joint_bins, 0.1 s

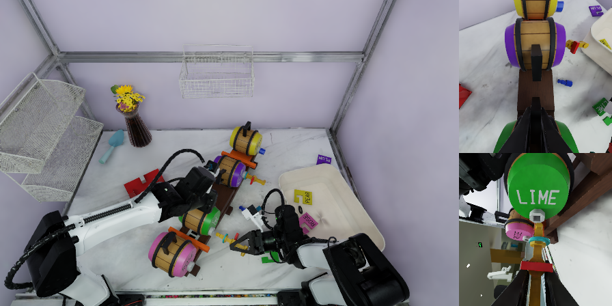R joints 21 77 10 35 -71 43, 145 -75 103, -8 98 -18, 27 -15 -95, 19. L joints -50 92 69 -30 -14 -17, 301 7 153, 56 -30 -77, -47 -88 0, 14. Camera -126 -55 884, 64 -1 -77, -2 -100 0

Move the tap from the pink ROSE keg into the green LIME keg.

128 128 128 127 128 127 0 128 129 129 127 128 128 0
